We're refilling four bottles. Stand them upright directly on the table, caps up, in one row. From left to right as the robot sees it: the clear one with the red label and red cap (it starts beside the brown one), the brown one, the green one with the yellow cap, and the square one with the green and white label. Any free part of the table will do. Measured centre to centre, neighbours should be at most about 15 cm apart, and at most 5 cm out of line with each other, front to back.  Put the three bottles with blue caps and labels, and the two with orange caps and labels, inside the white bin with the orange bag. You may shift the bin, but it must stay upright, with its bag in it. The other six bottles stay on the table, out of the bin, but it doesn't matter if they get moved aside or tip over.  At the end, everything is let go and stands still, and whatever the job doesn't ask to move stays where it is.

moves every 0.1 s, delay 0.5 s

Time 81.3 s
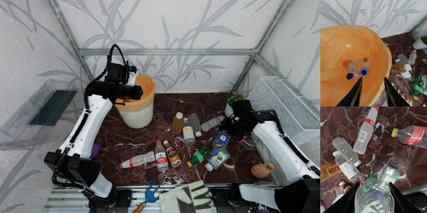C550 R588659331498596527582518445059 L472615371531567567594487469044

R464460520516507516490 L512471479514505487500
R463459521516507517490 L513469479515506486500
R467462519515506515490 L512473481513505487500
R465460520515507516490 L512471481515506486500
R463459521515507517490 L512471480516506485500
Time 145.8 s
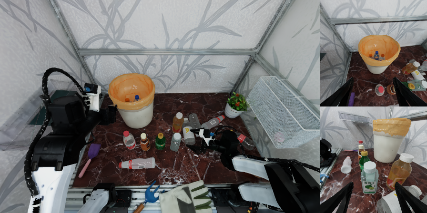C550 R540662327408513538537493593085 L444600336509542590599500490080

R499507494495498499500
R499505495497499500500
R500502497
hold
hold
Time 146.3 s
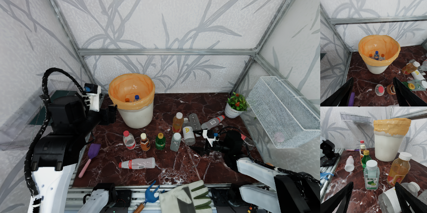C550 R542661325408515536536496593085 L444600336509542590599500490080

R499498500
R500498500
R500498501
R500498501
hold
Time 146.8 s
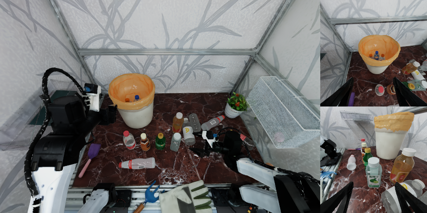C550 R542664323408517534535500594085 L444600336509542590599500490080

hold
hold
hold
hold
hold
hold
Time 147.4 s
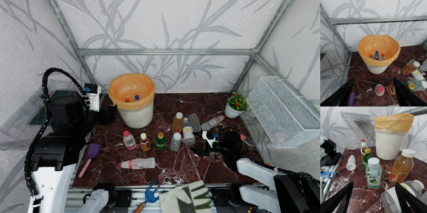C550 R542663324408516534535498594085 L444600336509542590599500490080

hold
hold
hold
hold
hold
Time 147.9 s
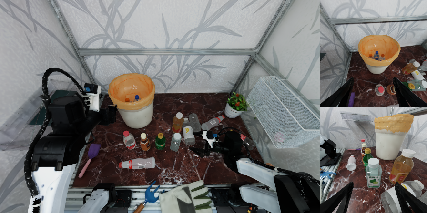C550 R542663324408516535535499594085 L444600336509542590599500490080

hold
hold
hold
hold
hold
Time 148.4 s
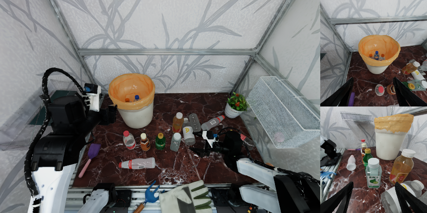C550 R542663324408516535535499594085 L444600336509542590599500490080

done
